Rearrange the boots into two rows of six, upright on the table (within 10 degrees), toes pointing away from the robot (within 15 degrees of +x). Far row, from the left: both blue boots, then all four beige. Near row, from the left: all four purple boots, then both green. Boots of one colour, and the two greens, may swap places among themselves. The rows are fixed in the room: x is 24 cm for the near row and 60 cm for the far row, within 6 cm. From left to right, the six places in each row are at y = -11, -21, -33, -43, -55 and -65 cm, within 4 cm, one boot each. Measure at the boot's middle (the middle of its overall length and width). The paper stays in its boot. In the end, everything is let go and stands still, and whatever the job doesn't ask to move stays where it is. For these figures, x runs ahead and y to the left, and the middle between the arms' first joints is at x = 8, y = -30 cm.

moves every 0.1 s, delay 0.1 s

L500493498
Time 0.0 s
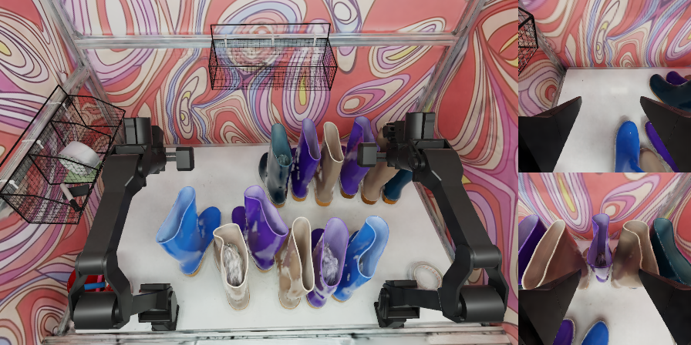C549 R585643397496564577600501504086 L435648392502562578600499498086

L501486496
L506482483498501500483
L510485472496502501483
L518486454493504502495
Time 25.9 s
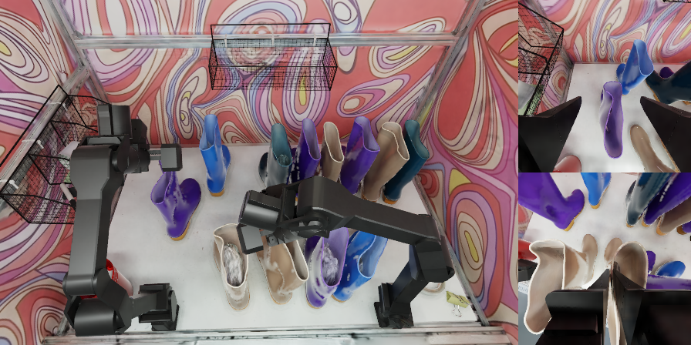C549 R505646336477589540593508536003 L433632376500568573600499501087

R494513499
R499512500
R501507500500500500521
R501503500500500500521
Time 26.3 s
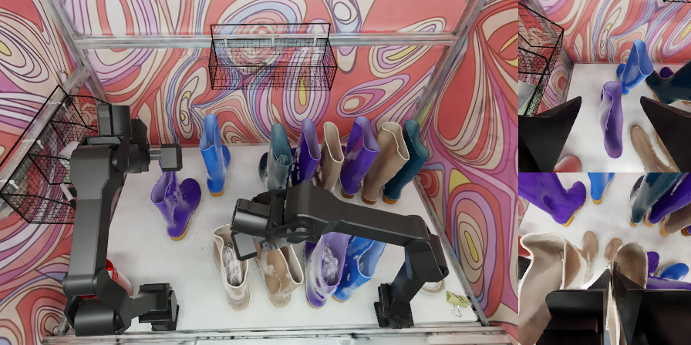C549 R502651336479590539592505538004 L433632376500568573600499501087

R500500500500500500517
hold
hold
R500502500
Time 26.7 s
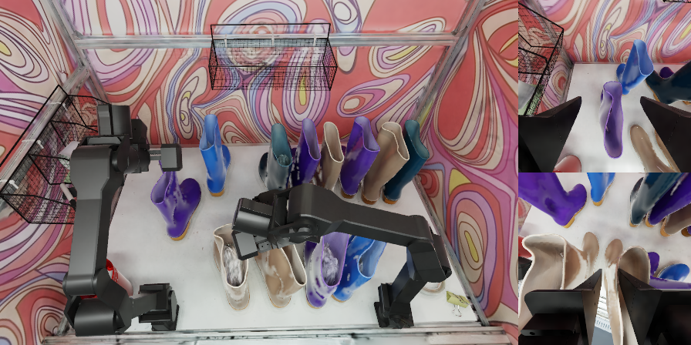C549 R503650336478589540592506538023 L433632376500568573600499501087

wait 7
R501493499
R501486498502500501500
R503476497505500504504
R504470497507499507500
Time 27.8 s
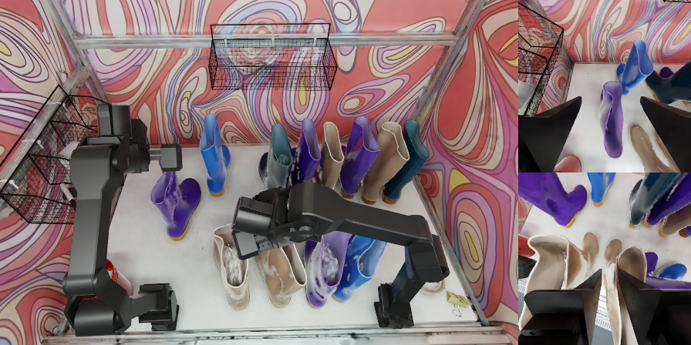C549 R503647335477588541592506538023 L433632376500568573600499501087

R518469499504498510500
R531472500501498512500
R551480504501500510500
R564485506501501509500
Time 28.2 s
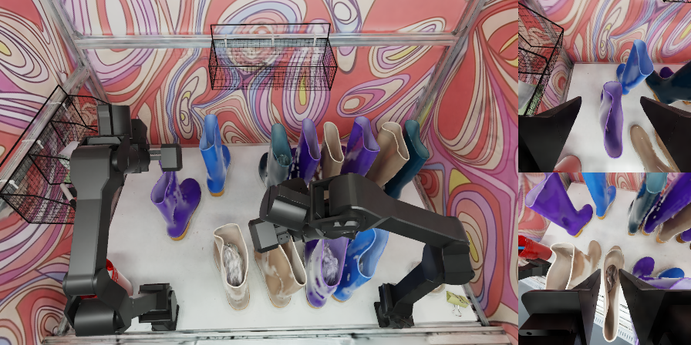C549 R512635335465582544590516540026 L433632376500568573600499501087

R569495510501505506500
R568503510502507503500
R555513509501508499500
R543518508500509496500
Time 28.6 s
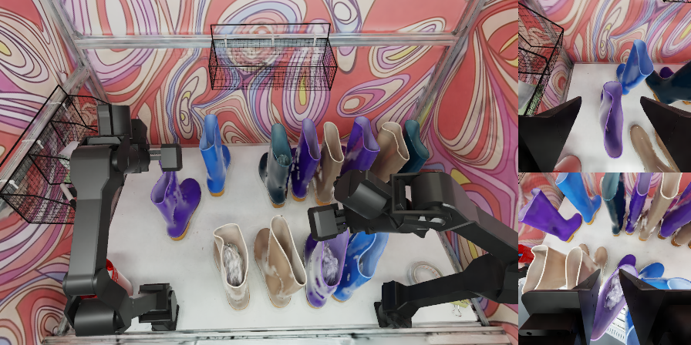C549 R539633339463579549591522534026 L433632376500568573600499501087

R526517505499507495500
R515514503499505495500
R506507501499502497500
R502502500
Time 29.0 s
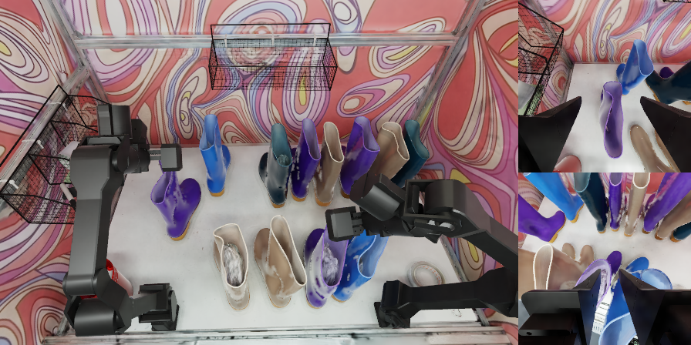C549 R549640340472582550595517527026 L433632376500568573600499501087

hold
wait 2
R500505500501502498500
R499512501501503496500
R498519501495502494500
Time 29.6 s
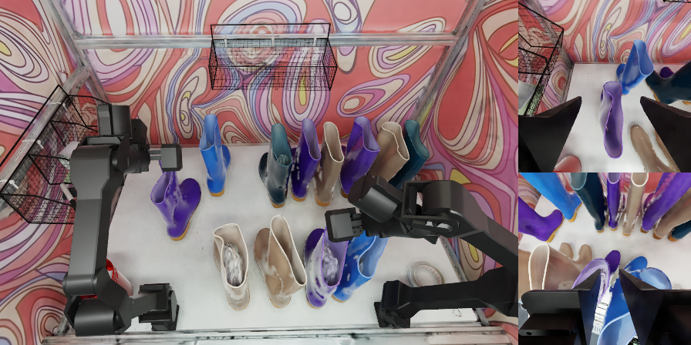C549 R549641340474582551596515525026 L433632376500568573600499501087

R498522501489502494500
R498519501491500496500
R498516501496499499500
R499507501499499500473
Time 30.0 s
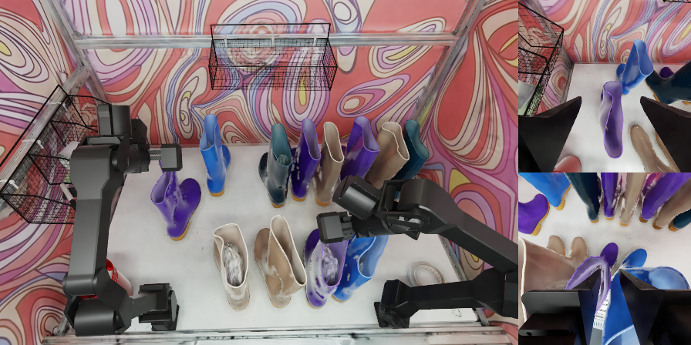C549 R548649341481588543597511522026 L433632376500568573600499501087

R500502500500500500473
R500500500500500500487
hold
hold
